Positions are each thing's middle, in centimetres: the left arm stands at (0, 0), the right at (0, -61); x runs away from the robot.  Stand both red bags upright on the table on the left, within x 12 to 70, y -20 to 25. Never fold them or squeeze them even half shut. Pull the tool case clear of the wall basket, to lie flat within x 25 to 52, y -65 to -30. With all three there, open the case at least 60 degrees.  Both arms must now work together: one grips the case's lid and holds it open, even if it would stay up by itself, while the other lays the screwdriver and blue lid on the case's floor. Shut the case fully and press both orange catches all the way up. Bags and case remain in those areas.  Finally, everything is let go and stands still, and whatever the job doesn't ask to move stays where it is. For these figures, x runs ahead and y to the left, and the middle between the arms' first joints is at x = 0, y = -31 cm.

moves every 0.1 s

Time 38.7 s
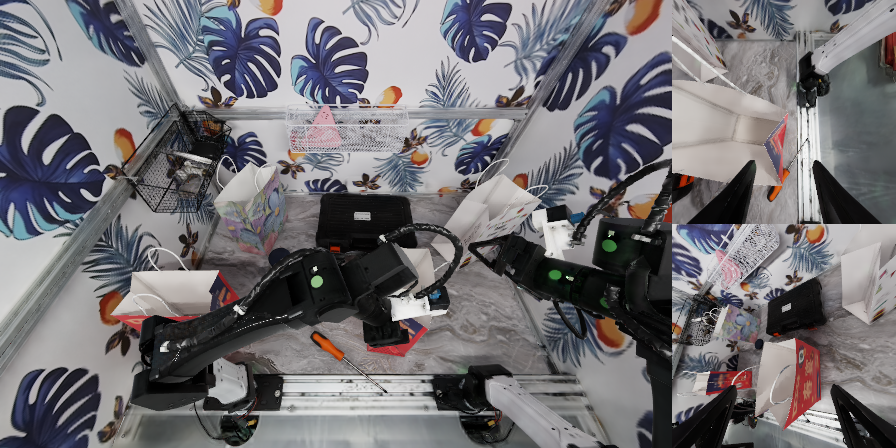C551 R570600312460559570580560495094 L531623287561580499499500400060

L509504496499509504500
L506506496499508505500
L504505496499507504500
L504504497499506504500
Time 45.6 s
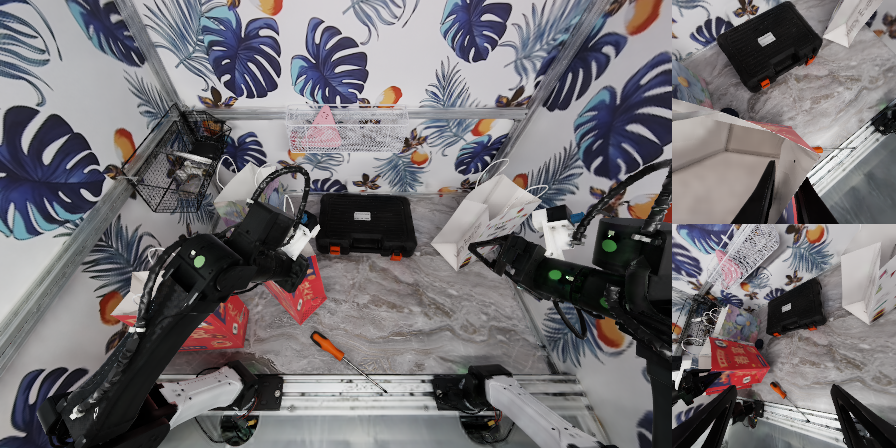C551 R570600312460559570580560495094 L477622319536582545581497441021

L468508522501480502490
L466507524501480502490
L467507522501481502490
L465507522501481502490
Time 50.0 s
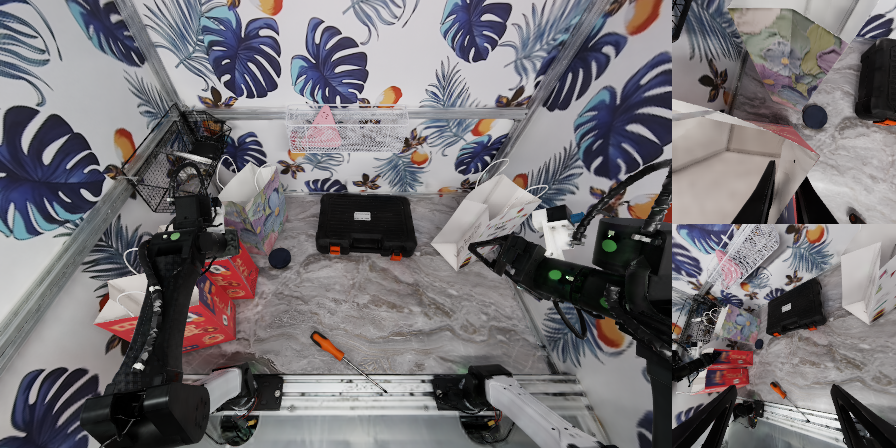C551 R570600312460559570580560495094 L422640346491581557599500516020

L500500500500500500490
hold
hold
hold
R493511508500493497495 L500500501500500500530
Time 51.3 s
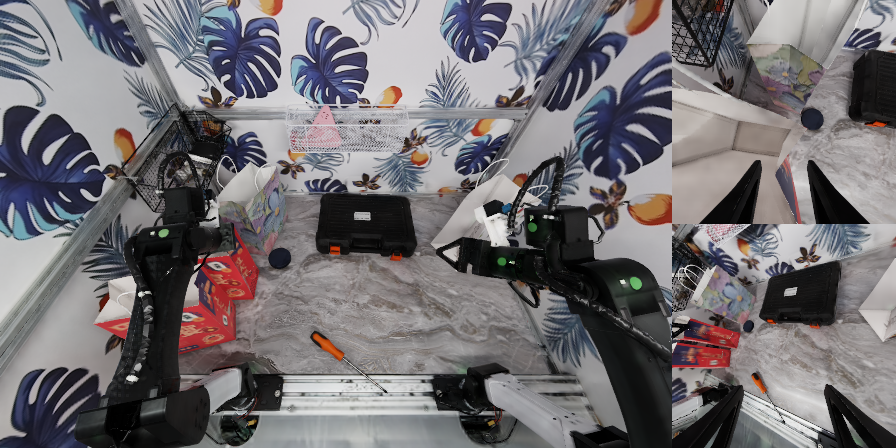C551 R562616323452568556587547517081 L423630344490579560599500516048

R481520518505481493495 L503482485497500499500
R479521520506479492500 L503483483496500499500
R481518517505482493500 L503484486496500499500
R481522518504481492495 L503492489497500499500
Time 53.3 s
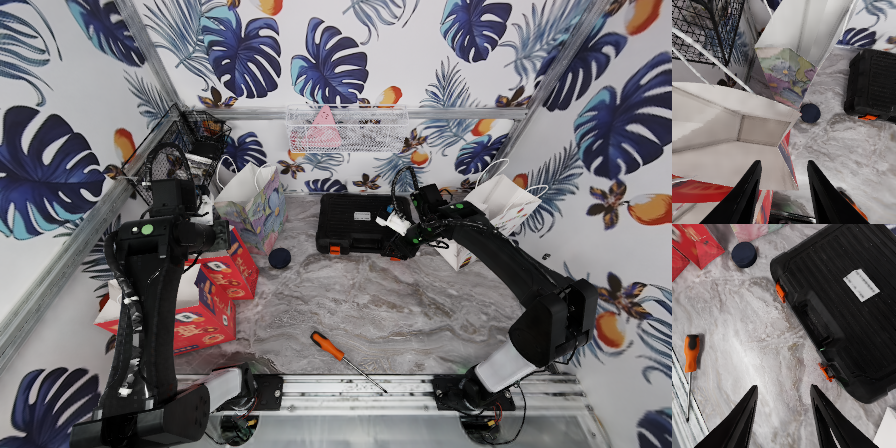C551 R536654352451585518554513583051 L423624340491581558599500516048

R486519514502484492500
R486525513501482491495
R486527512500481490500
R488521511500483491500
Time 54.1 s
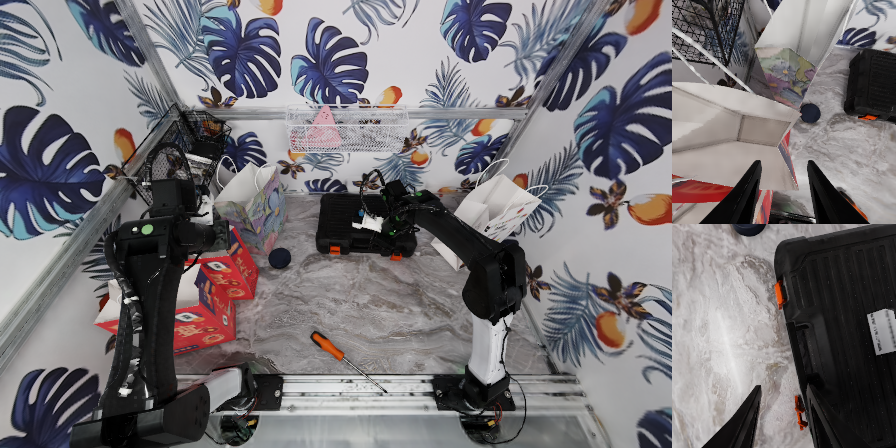C551 R526668365460591510527501596046 L423624340491581558599500516048

R497517498497489493491
R498515498496490494491
R496514499497491494495
R496515497496492494500
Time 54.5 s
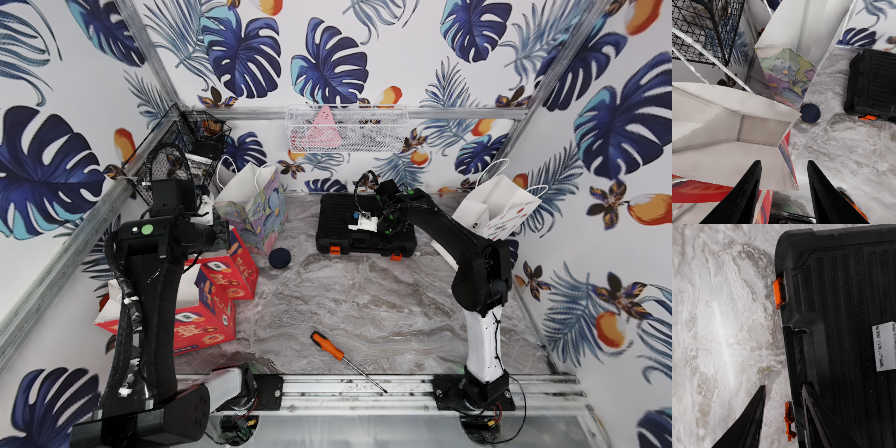C551 R525670368463592509520498598037 L423624340491581558599500516048

R497515494495493494500
R498513495496493494500
R498513495496493495500
R499513494495494495500
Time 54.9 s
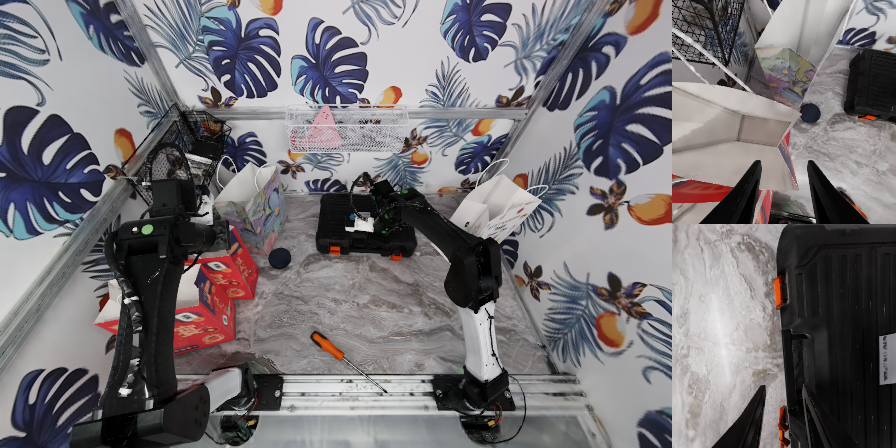C551 R523673369466594507514497599037 L423624340491581558599500516048

R499512494495495495500
R500510492495496496500
R501508490495497496500
R502507489495497497500
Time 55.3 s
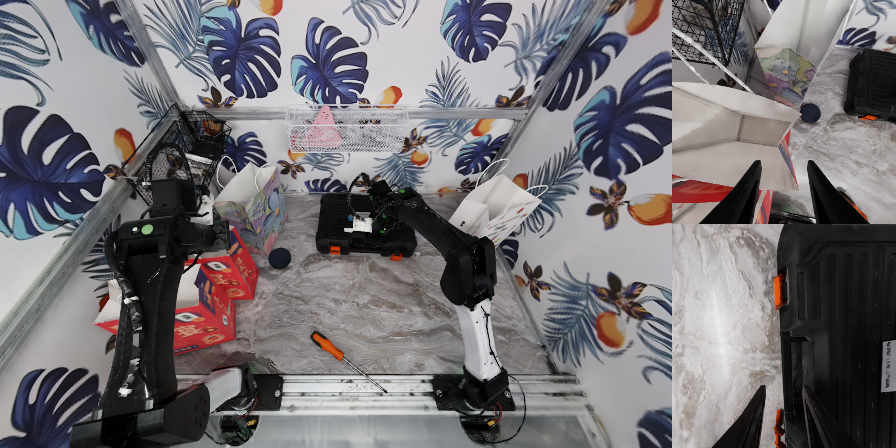C551 R523674370467594506511497599037 L423624340491581558599500516048

R502506490495498497500
R501506490495498497500
R501506490495498497500
R501506492496498498500
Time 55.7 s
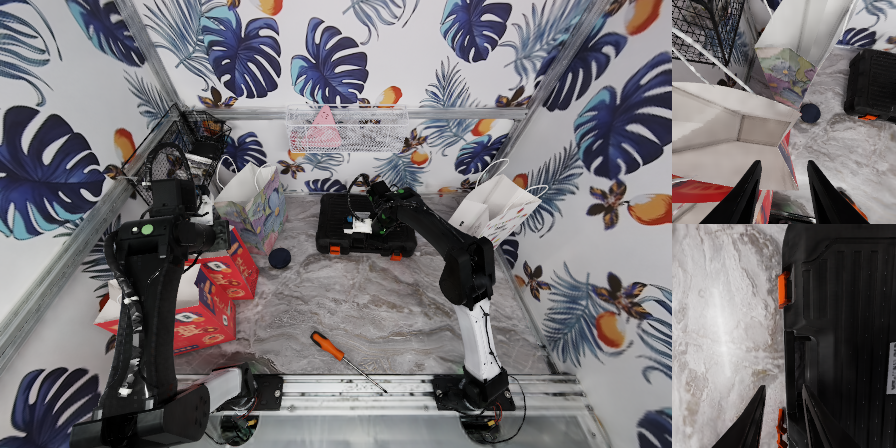C551 R523675368468595504510499600037 L423624340491581558599500516048

R501505494497499499500
R501503497
R501501498
hold
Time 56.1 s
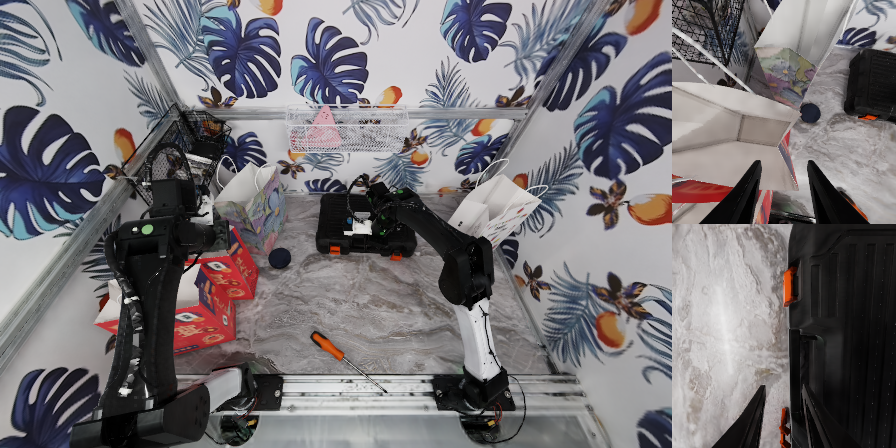C551 R523676367469595502509501600037 L423624340491581558599500516049

hold
R502508504499499500500
R504516509
R503515508
R501508507
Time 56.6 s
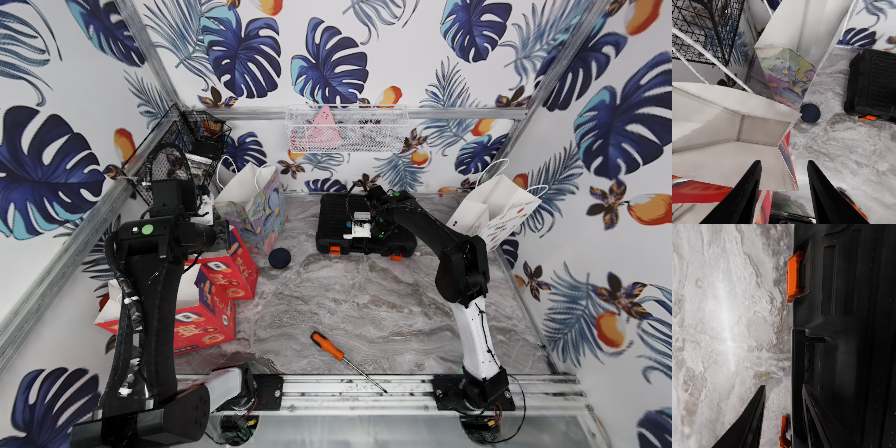C551 R523680367471596499507503600037 L423624340491581558599500516049

R501505508502499502500
R501508508503500502500
R501514508503500502500
R501517507
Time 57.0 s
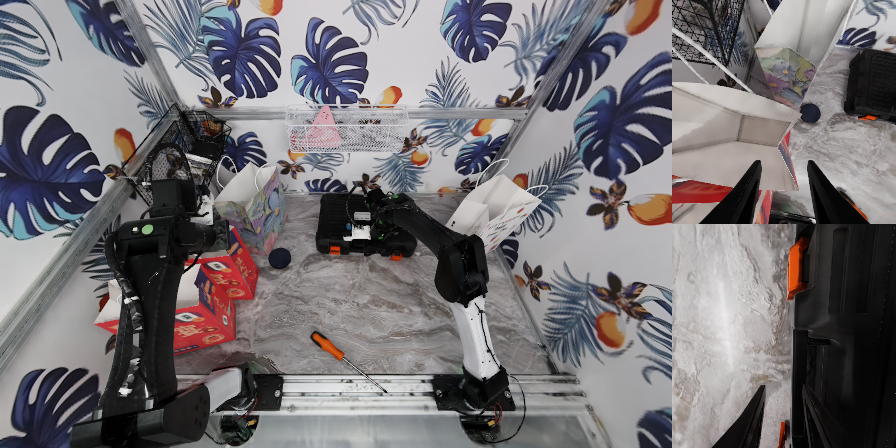C551 R523684368471596499506503600037 L423624340491581558599500516049

R500511508503501502500
R501512511
R502513511
R502513511
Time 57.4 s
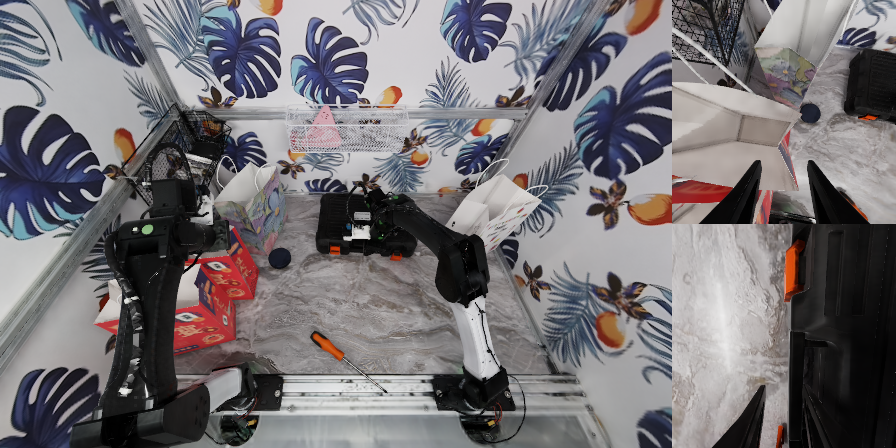C551 R523684368470595500506502600037 L423624340491581558599500516049

R502515509
R502518507
R503521506
R503522505
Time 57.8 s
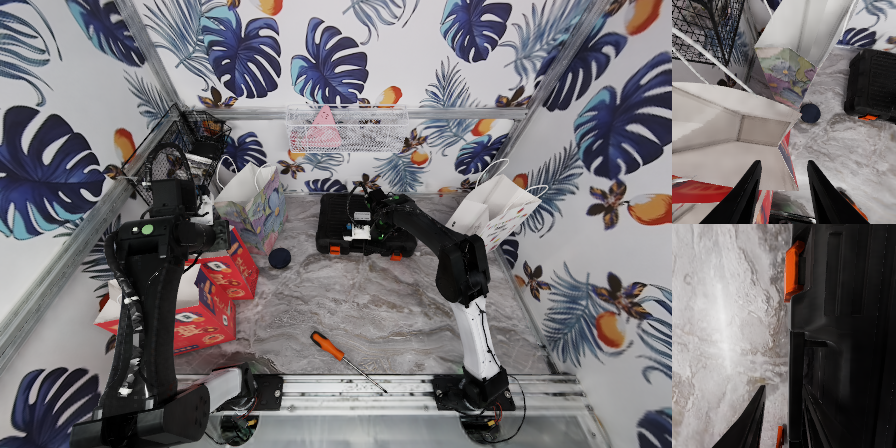C551 R523684368469595500506502600037 L423624340491581558599500516049

R503522506
R503522506
R503522506
R503522505
R503522505
R503522505
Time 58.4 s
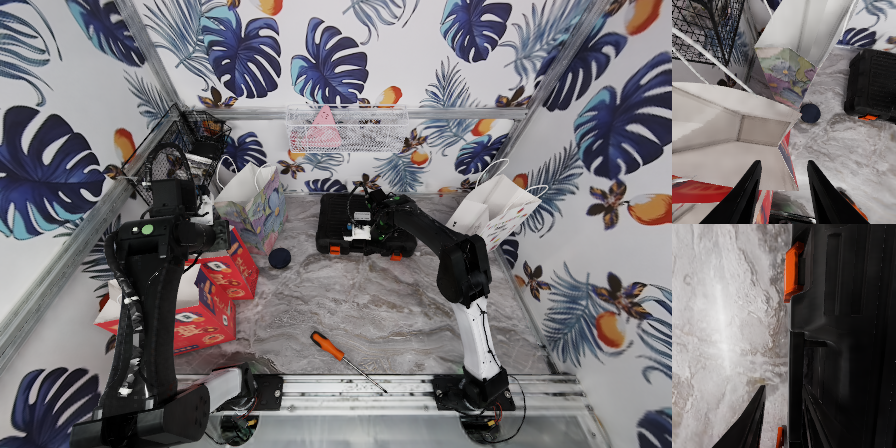C551 R523684368469595501506501600037 L423624340491581558599500516049

R503522505
R503522506
R503516507
R504510508
R505504509
R505498511
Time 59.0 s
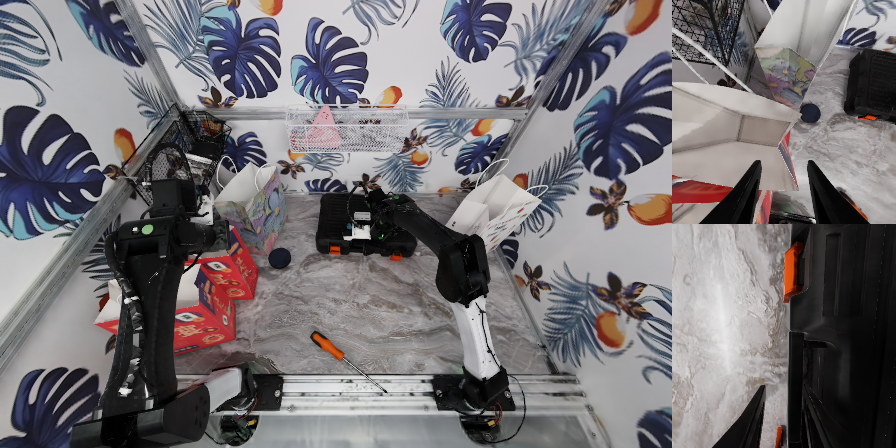C551 R523684369469595500506502600037 L423624340491581558599500516049

R505498511
R506495507
R505499505
R505503504
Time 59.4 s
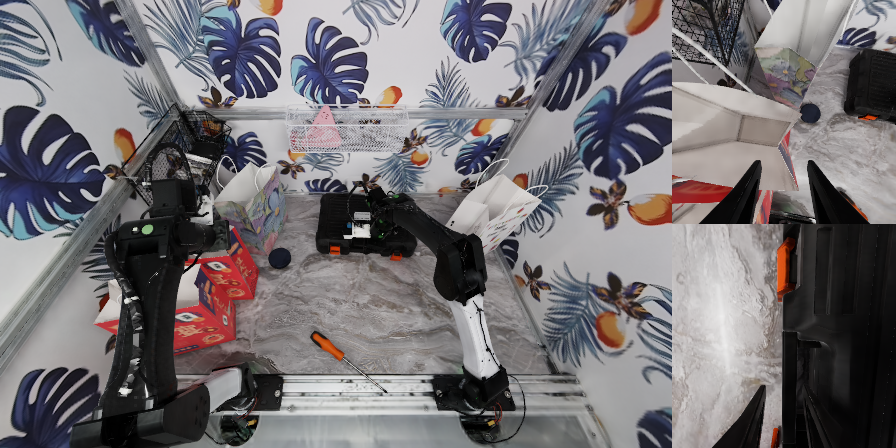C551 R523684370469595500506502600037 L423624340491581558599500516049

R505506504
R505509504
R504510504
R503509506
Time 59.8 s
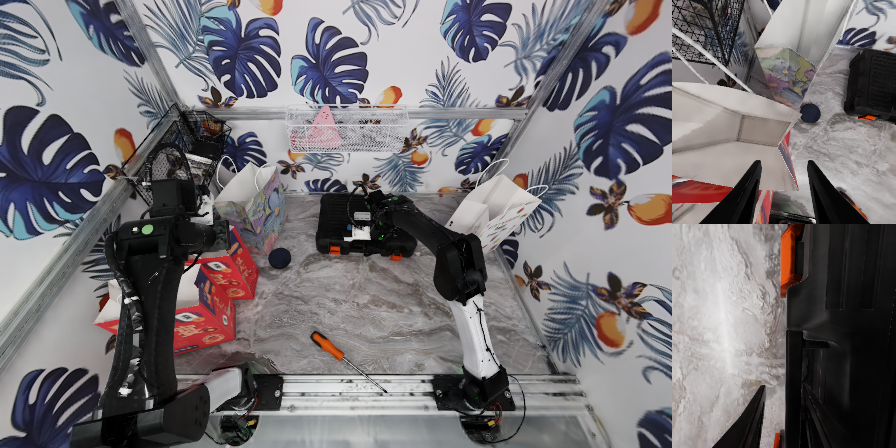C551 R523687369470595499506503600037 L423624340491581558599500516049

R503507507
R503504507
R503502507
R504502506
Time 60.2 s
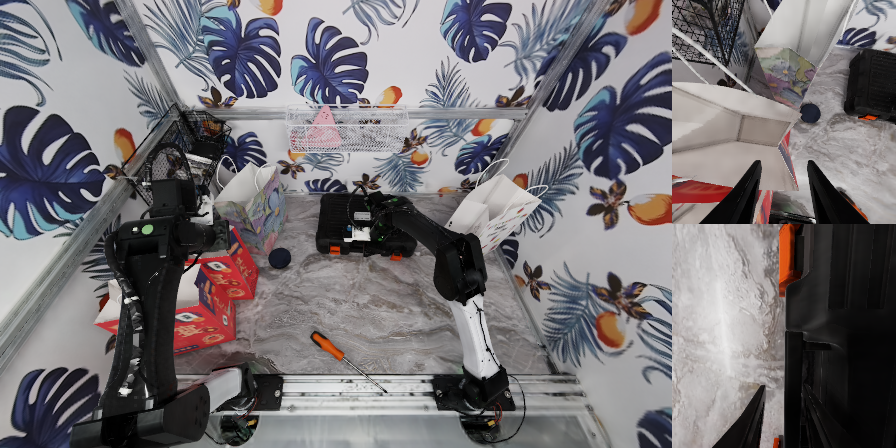C551 R523688370469595500506502600037 L423624340491581558599500516049

R504501506
R504502505
R503501505
R502500503
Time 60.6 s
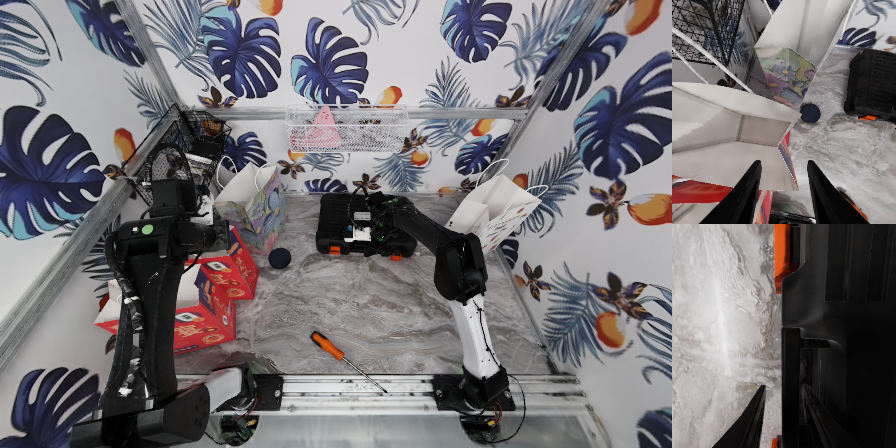C551 R524689370470595500506502600037 L423624340491581558599500516049

R501499503
R501499503
R501499503
R501499503
R501499502
R501499502
R501499502
R501499502
R501499502
R501499502
R501499502
R501499502
R501499501
R501499501
R501499501
hold
R500499501
R500499501
R500499501500500500463
R500499501500500500463
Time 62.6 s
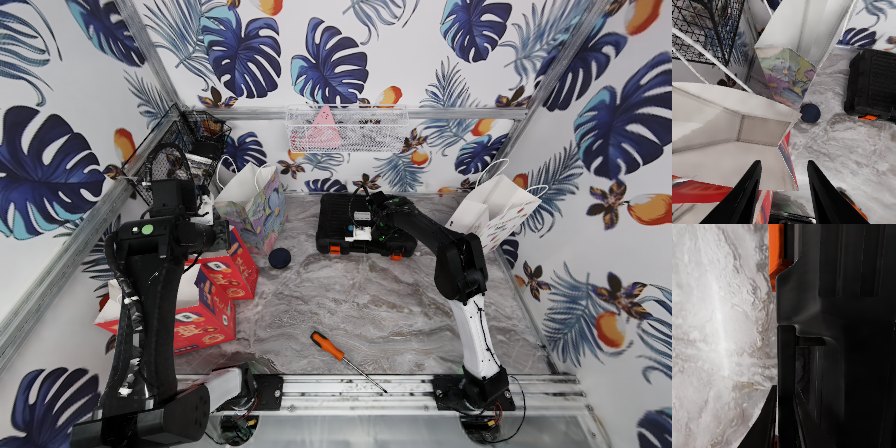C551 R525689371469595501507501600015 L423624340491581558599500516049

R498498498499499500486
R498498498499500500485
R498498499499500500485
R496493493
R495487488499501500490
R491488474499503500490
R487488461499504500490
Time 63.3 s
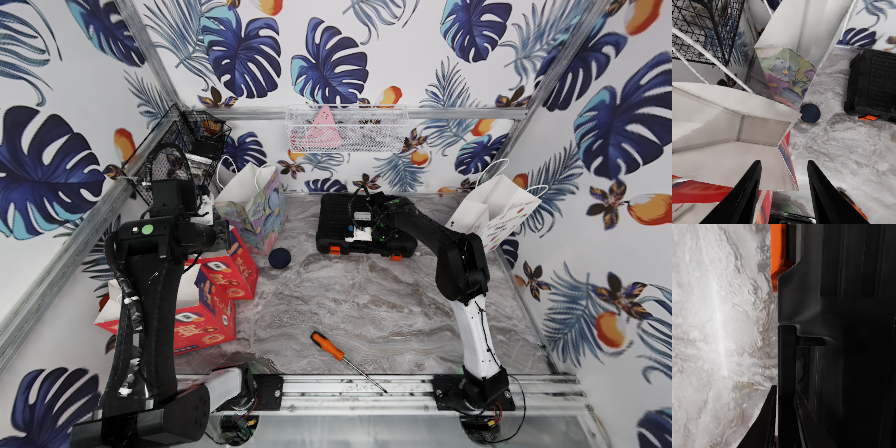C551 R525689371469595502506500600015 L423624340491581558599500516049

R485488449499505500490
R481488443498503499490
R480488441
R480488441
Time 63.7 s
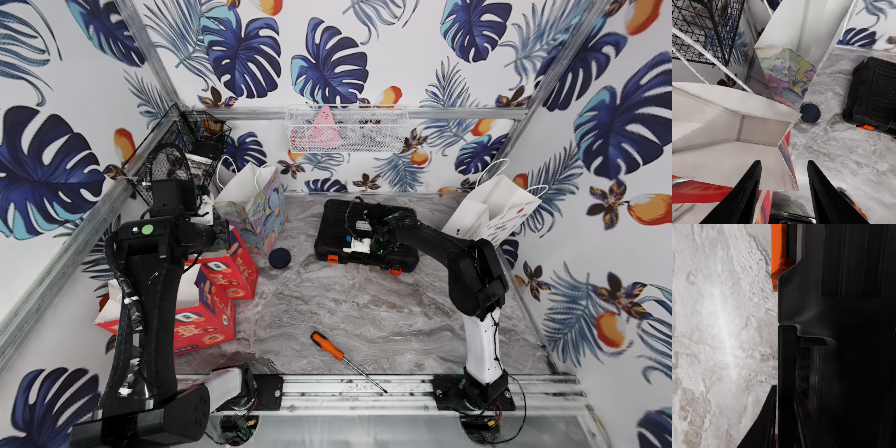C551 R522689357470595505516500599015 L423624340491581558599500516049

R483488440499496500490
R485488439499494501490
R489487438499491502490
R493487439499489502490
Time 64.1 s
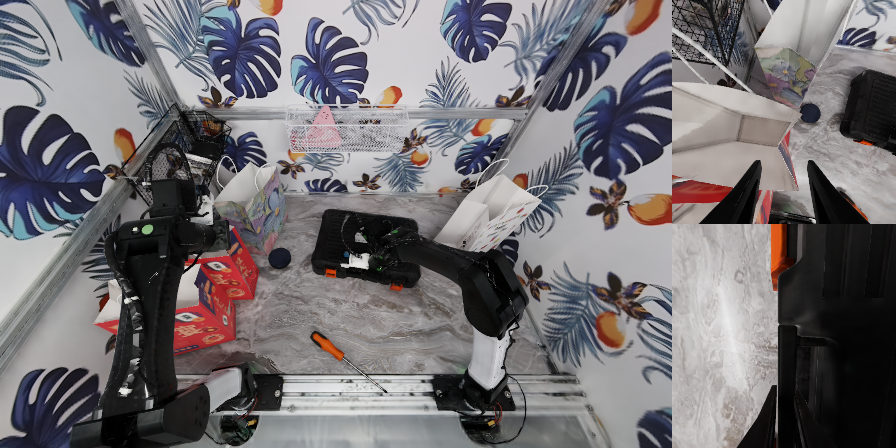C551 R521689343472596504516500599015 L423624340491581558599500516049

R499487441499486502490
R504487444500483503490
R513487450500478503490
R521486455500473504490
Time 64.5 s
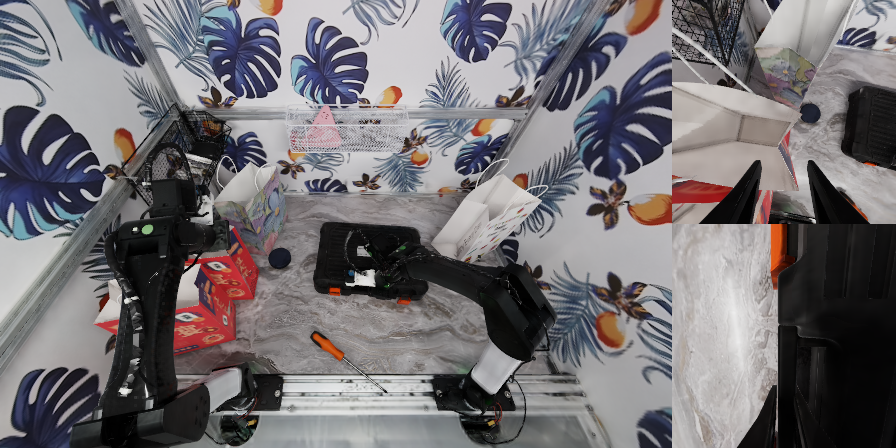C551 R525689329473596501506501600015 L423624340491581558599500516049

R527486467500469504490
R532486476499465504490
R533486488499461505490
R533486493499459505490
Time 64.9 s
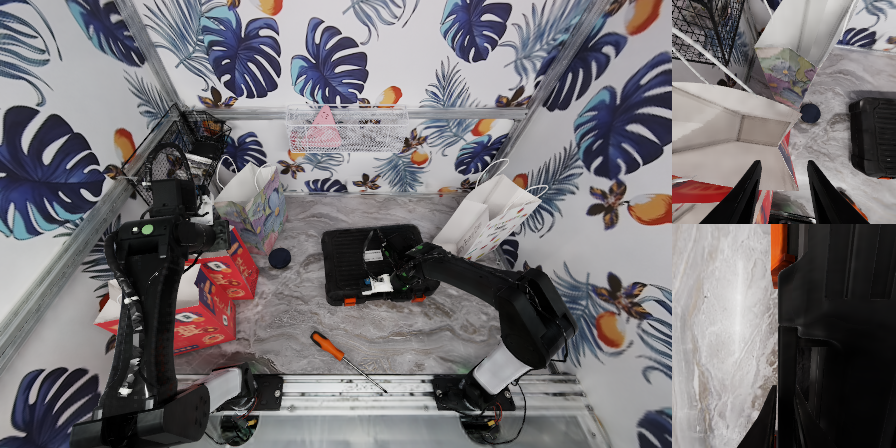C551 R538689327475597495486501599015 L423624340491581558599500516049

R531486497498457506490
R527486500498456506490
R511491497498465506490
R496498488497472507490
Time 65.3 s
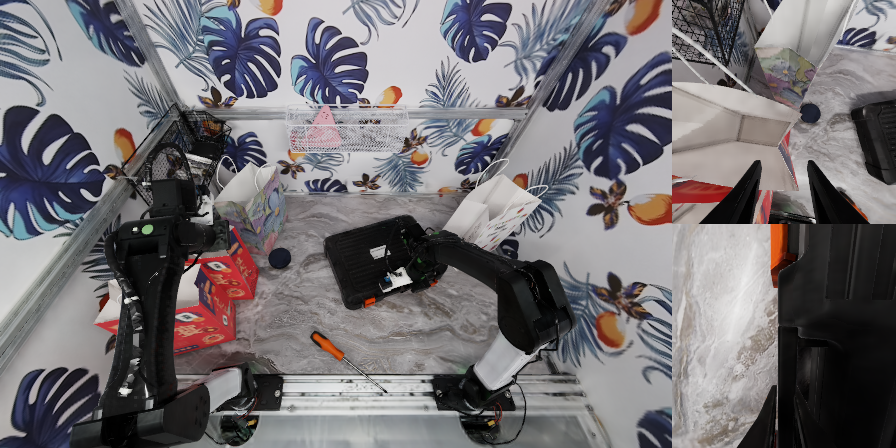C551 R550689333477597491466501594015 L423624340491581558599500516049

R488497480497478506514
R487496480497479506511
R487496480496481506509
R490497481495489505500
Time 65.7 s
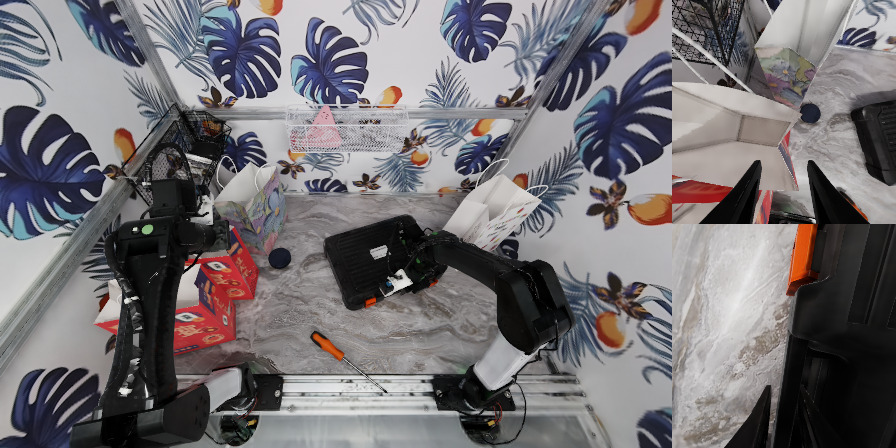C551 R549689332477597490453498588026 L423624340491581558599500516049

R492497483494493504500
R492497483494494504500
R497483485494496503500
R502469486495497502500
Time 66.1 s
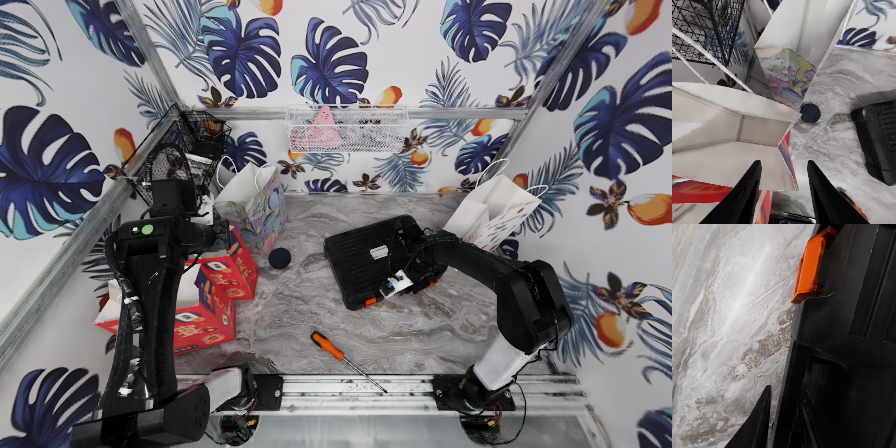C551 R548688331475596488449498586026 L423624340491581558599500516049

R502461485495504501500
R503460483496510499500
R499473484496518498504
R494486485496524497500
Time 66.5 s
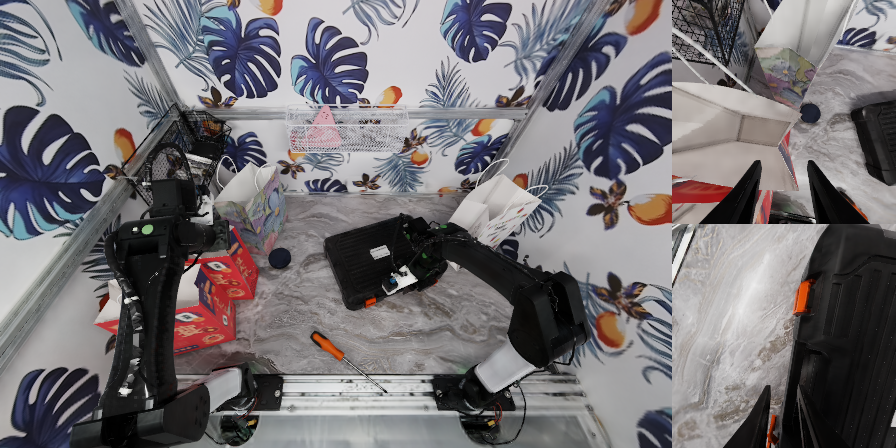C551 R547677328473595487453499588027 L423624340491581558599500516049

R491495487496528497506
R491499488497530497500
R490500493499532497505
R489500497501532497500
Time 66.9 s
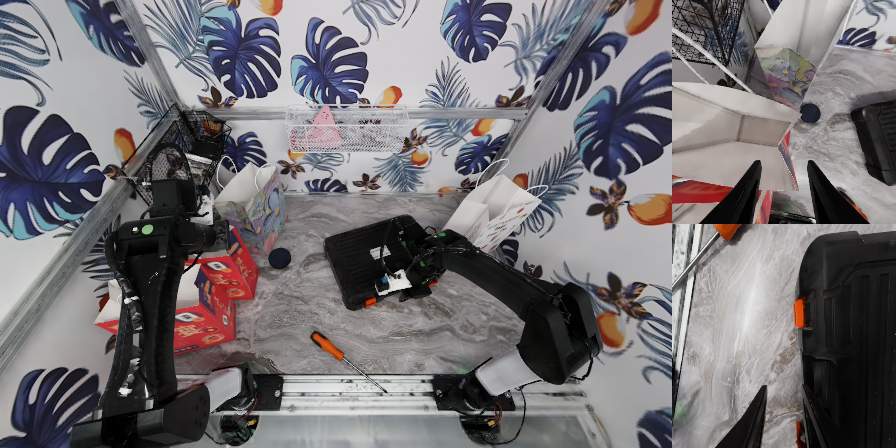C551 R543675322472595489477505597035 L423624340491581558599500516049

R490500499501533496500
R491501500502534496500
R491501501502534496506
R491501501503534496506
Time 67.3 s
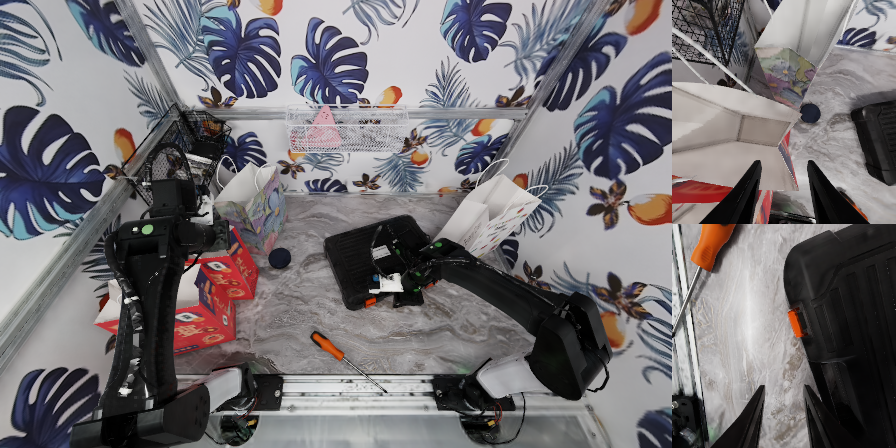C551 R539675318474596494504507600039 L423624340491581558599500516049

R490500503503534496506
R491500503503534496500
R491500503504534496500
R491499502504535497500
